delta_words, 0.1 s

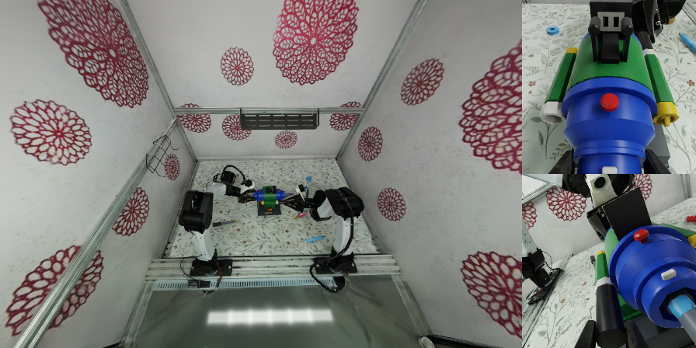R 147 775 443, -100 0 5, 4 44 90, 21. L -42 768 486, 91 42 5, 5 0 -100, 52. Camera 878, 0 76 65, 100 0 0

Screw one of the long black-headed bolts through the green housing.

R left 2 up 2 away 3 tipnear 31 cw 1 tipleft 2 close 11 L right 0 tipaway 0 close 42
